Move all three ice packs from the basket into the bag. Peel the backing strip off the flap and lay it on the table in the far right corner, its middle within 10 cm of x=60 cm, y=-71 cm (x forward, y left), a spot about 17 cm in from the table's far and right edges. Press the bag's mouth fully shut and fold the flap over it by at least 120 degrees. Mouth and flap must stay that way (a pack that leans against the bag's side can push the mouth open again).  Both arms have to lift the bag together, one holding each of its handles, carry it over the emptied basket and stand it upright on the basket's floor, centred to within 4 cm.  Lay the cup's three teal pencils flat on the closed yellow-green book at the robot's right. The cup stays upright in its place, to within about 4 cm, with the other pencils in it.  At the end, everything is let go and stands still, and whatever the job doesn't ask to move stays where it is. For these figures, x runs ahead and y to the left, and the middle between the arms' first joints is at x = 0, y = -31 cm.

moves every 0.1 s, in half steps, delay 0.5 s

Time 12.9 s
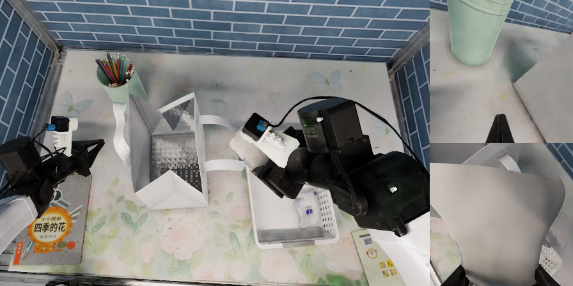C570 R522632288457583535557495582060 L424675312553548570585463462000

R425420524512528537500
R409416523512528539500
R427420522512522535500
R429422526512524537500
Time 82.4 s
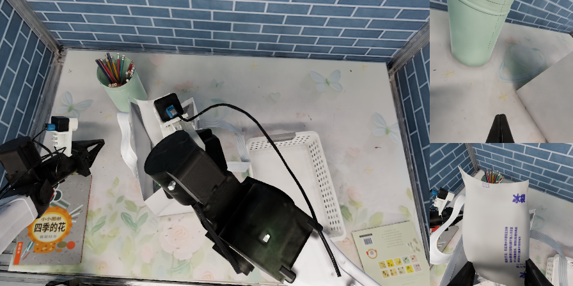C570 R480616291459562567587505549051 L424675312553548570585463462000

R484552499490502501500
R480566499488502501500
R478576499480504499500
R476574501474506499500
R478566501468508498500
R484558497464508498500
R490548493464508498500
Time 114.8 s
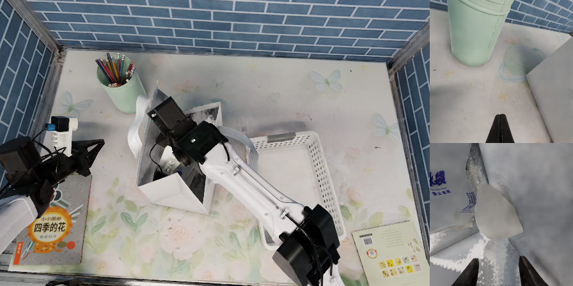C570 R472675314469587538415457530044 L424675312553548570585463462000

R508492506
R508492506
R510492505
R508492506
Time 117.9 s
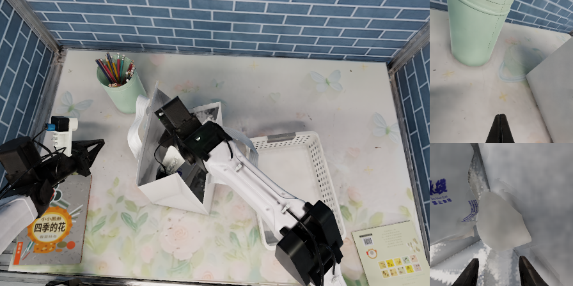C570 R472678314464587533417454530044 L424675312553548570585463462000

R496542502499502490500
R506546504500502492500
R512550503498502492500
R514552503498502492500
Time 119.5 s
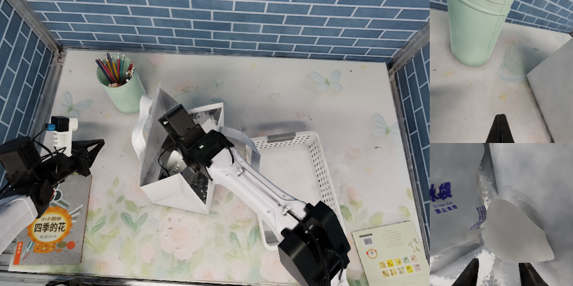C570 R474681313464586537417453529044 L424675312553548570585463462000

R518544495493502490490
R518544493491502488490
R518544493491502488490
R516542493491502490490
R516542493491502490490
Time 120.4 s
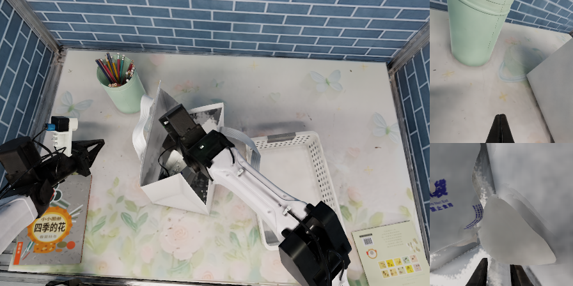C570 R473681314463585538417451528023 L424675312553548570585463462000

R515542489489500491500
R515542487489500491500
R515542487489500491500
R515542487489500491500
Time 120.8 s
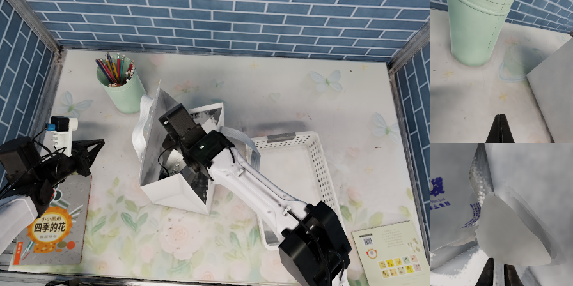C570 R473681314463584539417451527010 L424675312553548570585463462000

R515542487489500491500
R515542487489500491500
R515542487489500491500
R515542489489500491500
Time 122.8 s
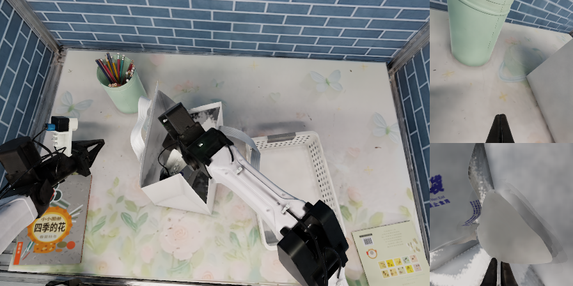C570 R474681314465586536416454529004 L424675312553548570585463462000

R468448502503496516514
R466452504501496516511
R464456508501496518500
R464456508503496518500
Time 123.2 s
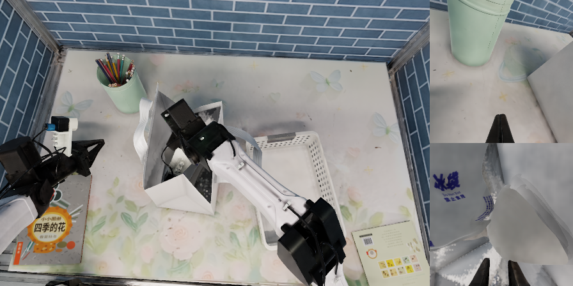C570 R477682313470590531414460532024 L424675312553548570585463462000

R468454508503496518500
R470454506505498518500
R470454506505498518500
R472454505505498518500
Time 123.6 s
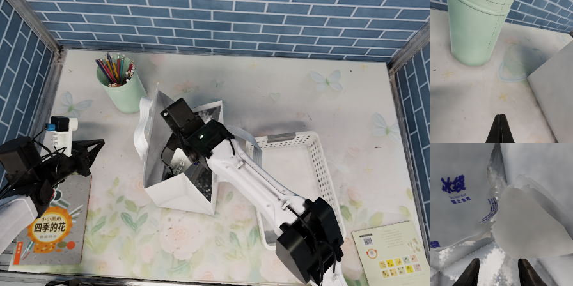C570 R478682313471591529413462533044 L424675312553548570585463462000

R472454505505498516500
R472454507505498516500
R474456507507498516500
R478462509507498512500
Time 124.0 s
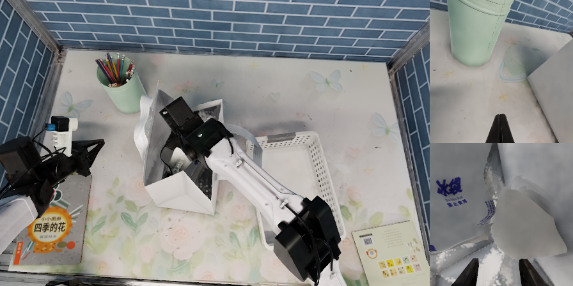C570 R477682313470591528413462532045 L424675312553548570585463462000

R487470511508500508500
R489470513508500508500
R492478508506500506500
R494480506506500504500
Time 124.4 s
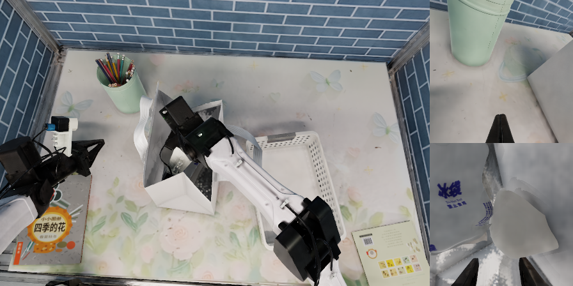C570 R476681312468591526414461533045 L424675312553548570585463462000

R494482504506500502500
R496482502
R498484502
R500486502
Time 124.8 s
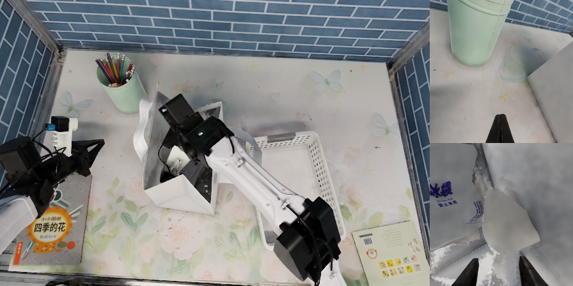C570 R474680313465590526415458532045 L424675312553548570585463462000

R500488502
R502488502
R502490500
R502492500
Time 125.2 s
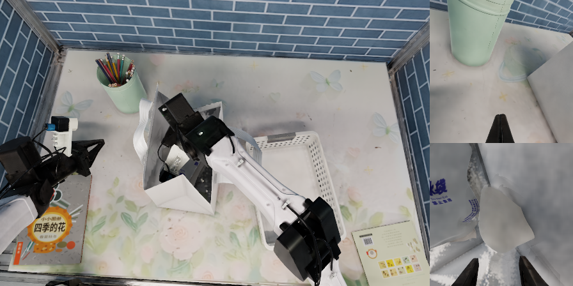C570 R474679313464589527416457532045 L424675312553548570585463462000

R502492498
R502494500
R502494498
hold
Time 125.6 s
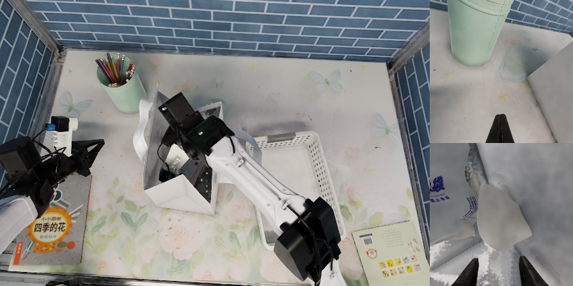C570 R474678314465589528416456531045 L424675312553548570585463462000

R500504498
R502506498
R502506498
R500516494502498500500
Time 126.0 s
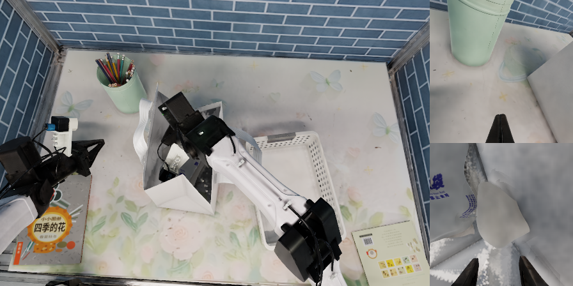C570 R474677314464589529416456531045 L424675312553548570585463462000

R497524488506494502500
R495530490508496500500
R490526499510496499500
R486522507508496500500
R492524506504498498500
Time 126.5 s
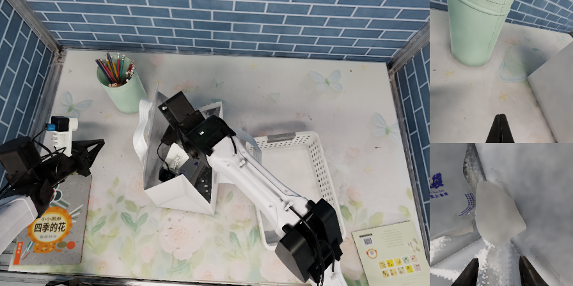C570 R474677314464589530416456531045 L424675312553548570585463462000

R496522504
R496524502
R498524500
R498524500
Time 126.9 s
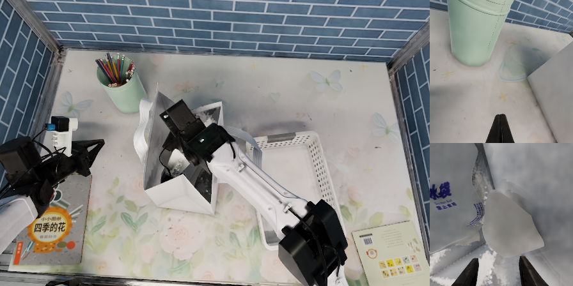C570 R474681312464588531415456530045 L424675312553548570585463462000

R506524500498500494500
R516524499497502490500
R522524495493506490500
R526524491489510491500
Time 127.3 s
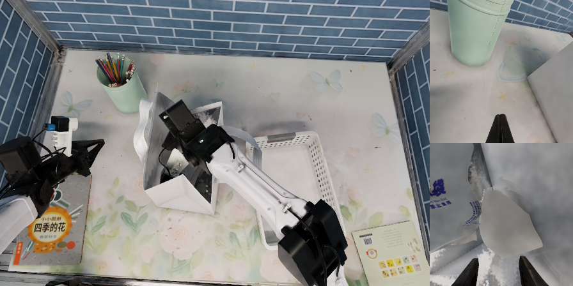C570 R474681313464588533416455529045 L424675312553548570585463462000

R521524489490508493500
R517522489490510495500
R515520489490510495500
R515522489490508493500
R513522489487506491500
R513526489485504489500
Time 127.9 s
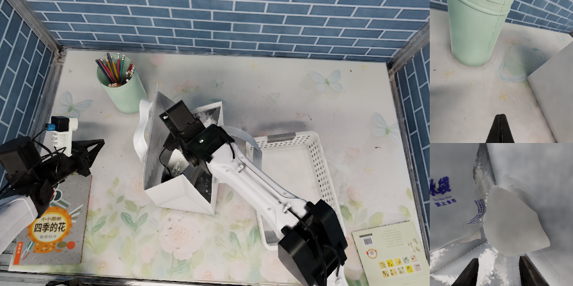C570 R475681313467589533415457531045 L424675312553548570585463462000

R511530489481504485500
R511542489483504485500
R513556487483504485500
R517560483483502487500
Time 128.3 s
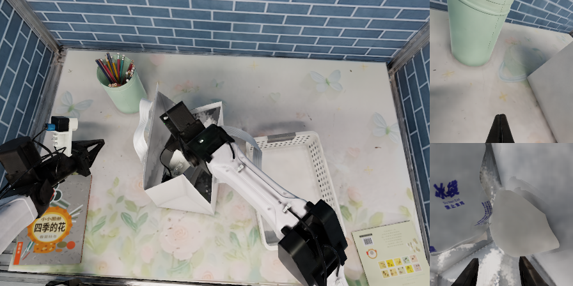C570 R477682312469590531415459534045 L424675312553548570585463462000

R511552489487502489500
R508548492489502491500
R506546494490502493500
R506540496492502494500
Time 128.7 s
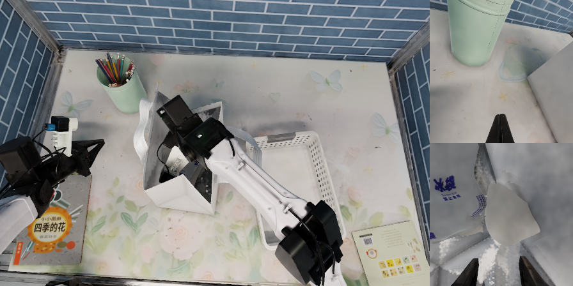C570 R477678312471591530415461535045 L424675312553548570585463462000

R506526496494502496500
R504522494494500496500
R504522494494500496500
R504522494
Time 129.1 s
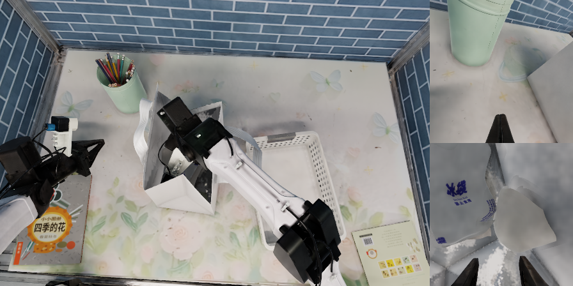C570 R478681311474593527414465537045 L424675312553548570585463462000

R504520494
R506518494
R506518494
R506516494
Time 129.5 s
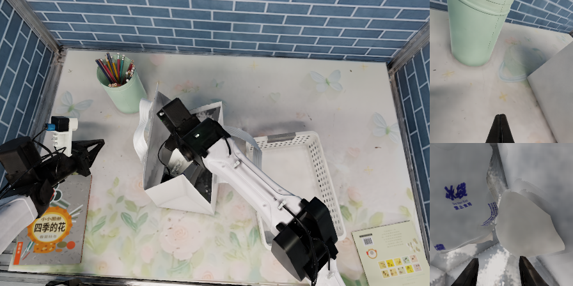C570 R477682311474593527414465538045 L424675312553548570585463462000

R506516494
R508498500504500500500 L515488479492492506514
R510480507510500501500 L532476458485486515507
R513474509512500501500 L536472452483484515500
R513460513516500501500 L533472442483480517500
R513448515522502501500 L522490433477474519505
R513438517526502501500 L518500425473470519505
R513428519530504500500 L518492421477472521507
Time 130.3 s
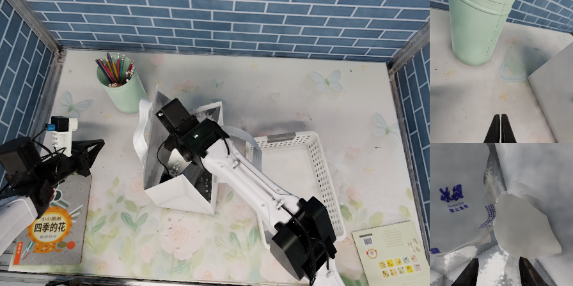C570 R477683311474593527414465537045 L425674311551549571586464463006

R515420523534506498500 L512494421479472521505
R515412525538508498500 L512496415481472523500
R511414523534506500500 L499508438483476517500
R503400524536504502500 L495504440487476517506
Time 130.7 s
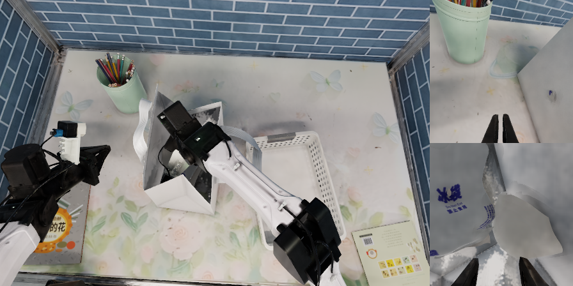C570 R477683311472591529415462536045 L433665303543555572590472468007

R494380530542504508500 L493498438491478517506
R490372531545504510500 L506480428497482518500
R487360527545504510500 L508464425503486516506
R483348527543502512500 L502460430503484516506
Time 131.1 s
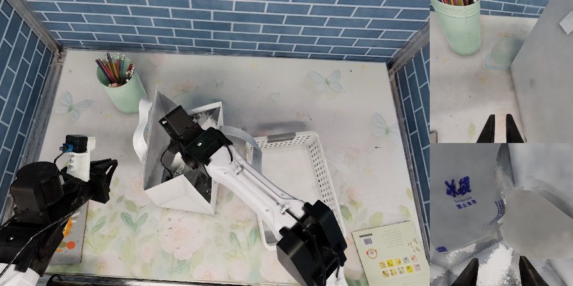C570 R481685312478591535414465537045 L440659292533560573594480474013

R483352525539502514500 L488472457503482512500
R483356525535500516500 L475486479500482508500
R483358525533500518500 L468498498498480506500
R483348523535500518500 L487484479502486508500
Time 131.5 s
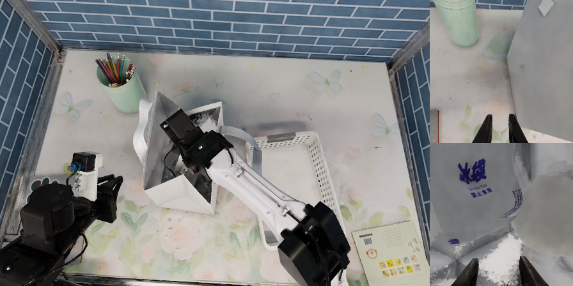C570 R484684313484590540412468537045 L445656282527563573596486477020

R481348523535500518500 L493478480504490506508
R479348521533500518500 L493478486504492504508
R477352521533500520500 L478484499504486502500
R479358521531498520500 L480488503504488502500
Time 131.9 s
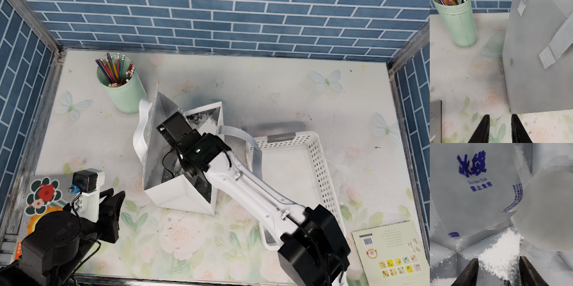C570 R484683313488589544412470536045 L447652274524562575597490477024

R481350519529498516500 L495468484508492502500
R481350519529498518500 L499468484508494502500
R483360517527500519500 L499472488508496500500
R490374509523500513500 L499468480508494502500
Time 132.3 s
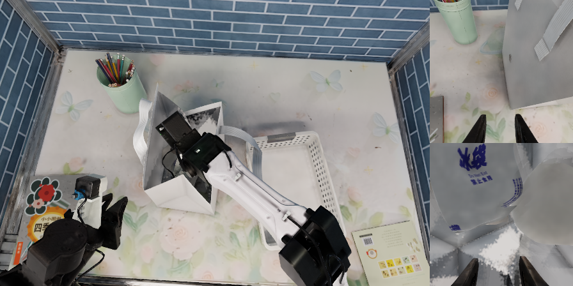C570 R484681313489588546411470536045 L448651271522563574597492477031

R494376506518500507500 L508458464510498503500
R492368506514498507500 L528438458518498505506
R494374504510498507500 L528430470522490505506
R500400500502498504500 L521436485522480507500
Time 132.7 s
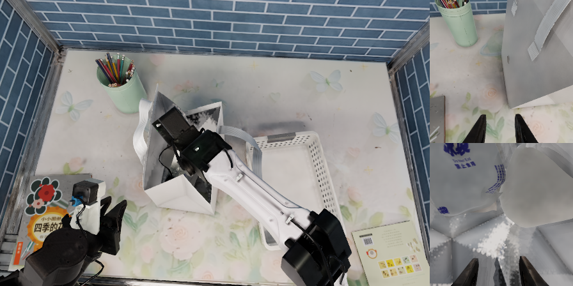C570 R483675315487586549412467534045 L449648269523561576597493477031

R504428494494496508500 L523444509528466508500
R504436492491492517500 L525444523534458508500
R505430486489490525500 L522448535540452508500
R501414488492490532500 L518450539544452506500
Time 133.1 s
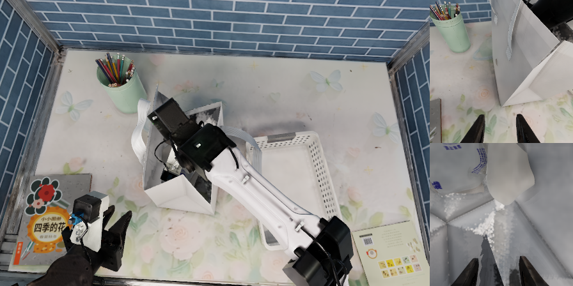C570 R482663316485584553413464533045 L455641262528556578595494470036

R501396488498490538500 L498460532536462502500
R505384488504492540500 L485464519526476499500
R517368489508496542500 L480466509518486495500
R522352491514500543500 L486474505514490497500
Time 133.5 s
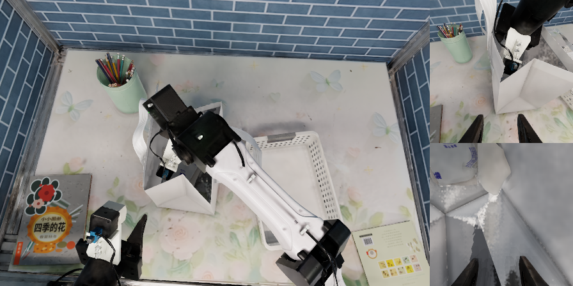C570 R481655315482586548413463533045 L464633262519549585597502477037

R524342497518504543500 L488480503510494499500
R524344497518504541500 L490484503508494500500
R526352501518508539500 L492488500506496502500
R528360501518508535500 L494492500
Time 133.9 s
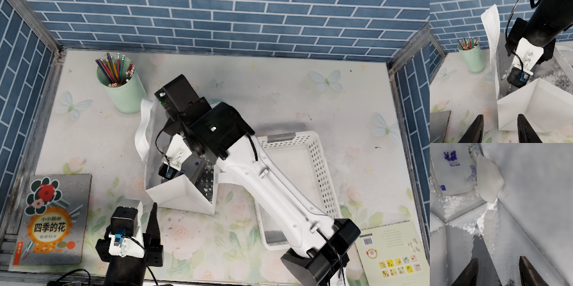C570 R481653313471587539416457533045 L467631266504539592599507493037

R540358496518508533500 L496498500
R552352489518508533500
R543364488518506529500
R551368483517504527500
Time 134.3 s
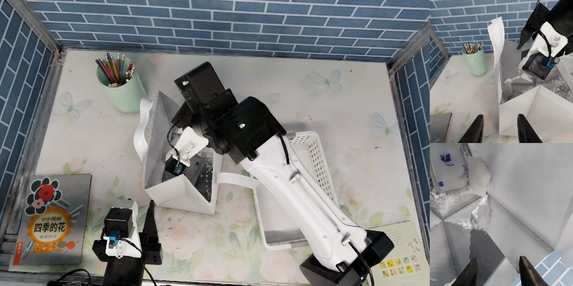C570 R485641313461583540423447535045 L466629266502535594600506496037

R551380479515502523500
R553388477515502521500
R541400480515502519500
R535402478517500517500
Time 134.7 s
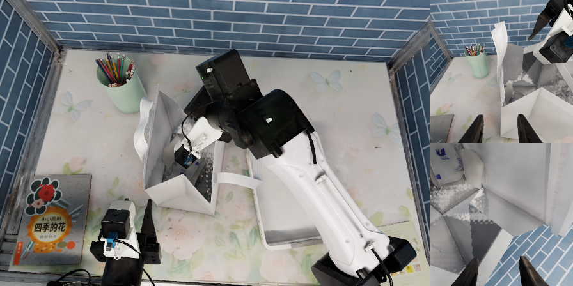C570 R491634315457580543429441538045 L465628267501534594600507497037

R529408478517498517500
R529412478515498515500
R531412480517498515500
R527410479519498515500
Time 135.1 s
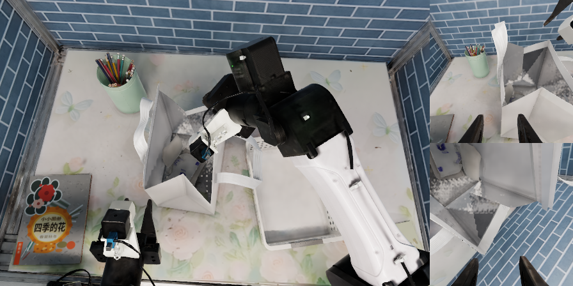C570 R499626315455577545434437541045 L465628266500534594600507497037

R523404479521496515500
R521404477521496515500
R521408479521496515500
R519408481521498515500
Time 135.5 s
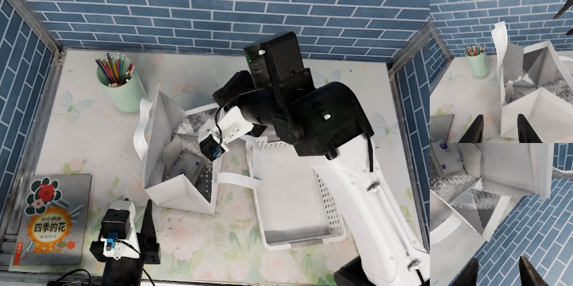C570 R503624314454577544435437543045 L465628266500534594600507497037

R515408481523498515500
R511410479523498515500
R507410480523496515500
R505414482521496513500
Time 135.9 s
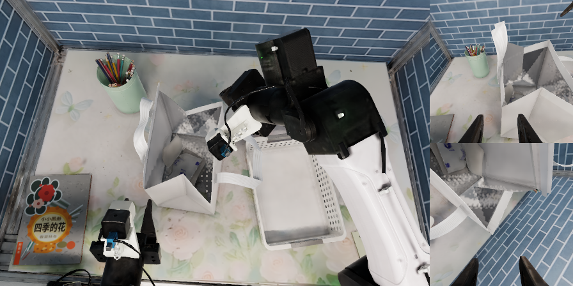C570 R506623314454577544436437544045 L465628266500534594600507497037

R505420484521496513500
R505420486521498513500
R505430488519498511500
R504444492517498509500
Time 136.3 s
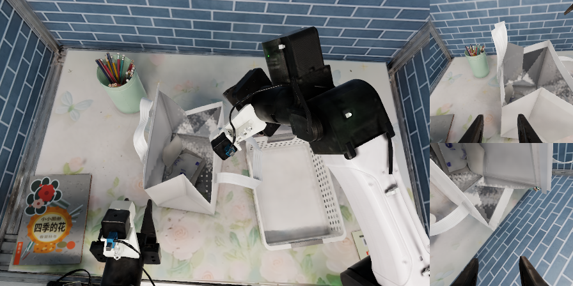C570 R508621314453577544437436544045 L465628266500534594600507497037

R500464498510500507500
R498486504506500504500
R498502506
R498508506
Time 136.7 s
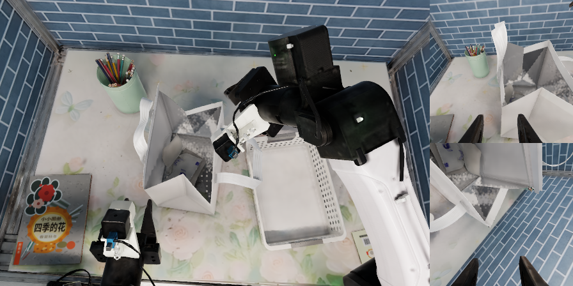C570 R508617312451574546438434541045 L465628266500534594600507497037

R500510502
R500510502
R500510502
R500508500
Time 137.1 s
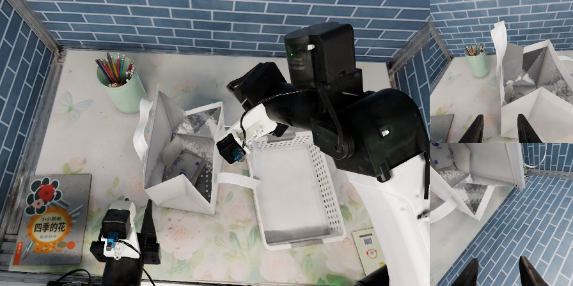C570 R509610311448569550440428536045 L465628266501534594600507497037

R500508500
R500508500
R500508500
R500508500
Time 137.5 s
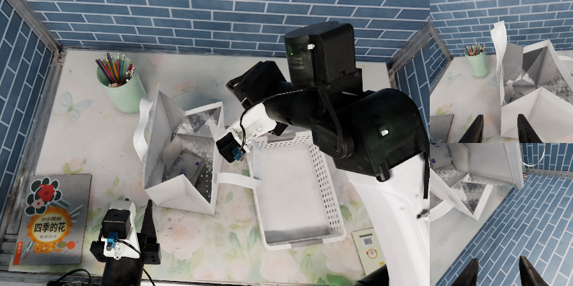C570 R508610312448568551440428536045 L465628266501534594600507497037

R500508500
R500506500
R500506500
R500504500
R500504500
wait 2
L497506518
L496512538
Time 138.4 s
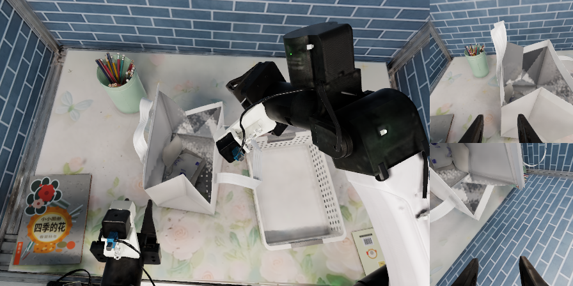C570 R508610312448569550440428536045 L465628266501534594600507497037

L495518548500502500500
L501512550500506498500
L510504538502508496500
L516500529502508496500
L515498515502508496500
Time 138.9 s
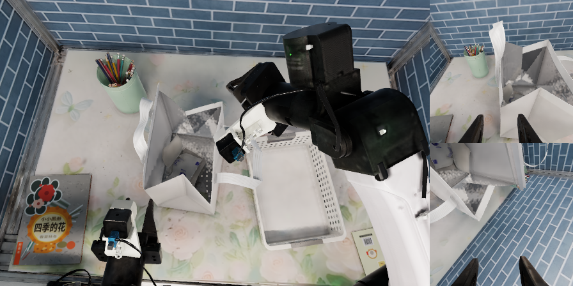C570 R508611312448569550440429536045 L465629268500534594600507497037

L508498508502506496500
L504500504502502496463
L500500502502500496463
L498498502502500496485
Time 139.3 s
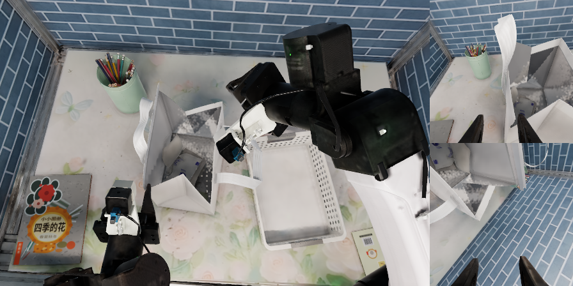C570 R509611311448569550440429536045 L464632275499535594600508498037

hold
hold
hold
hold
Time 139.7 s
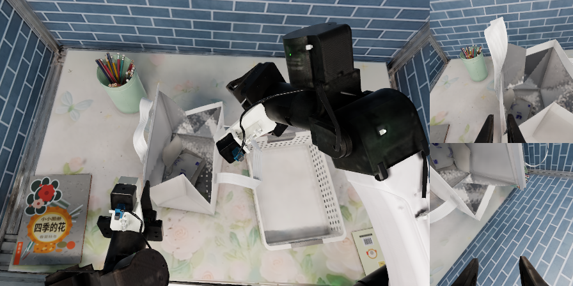C570 R509611312448569550440429536045 L465632276502534594600508495009

hold
L516500499500500506498
L532502496501500512498
L544504496501500518498
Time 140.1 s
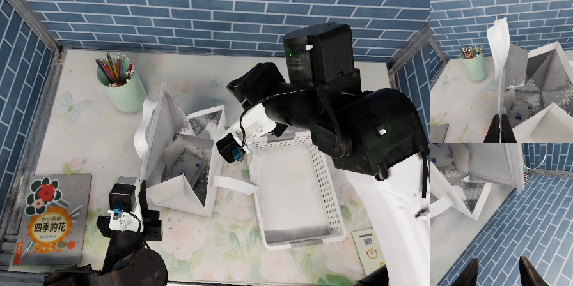C570 R509611312448569550440429536045 L465632276503534594600507495003

L548500495503498520498
L542506494503498520498
L538508492501496522498
L536508492501496522498
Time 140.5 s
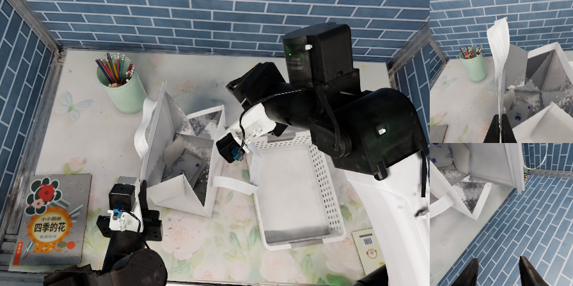C570 R509611312448569550440429536045 L466632276503534594600507494003

L536510494501496522498
L532512492501498522498
L534514492501498522498
L524510493501498516498
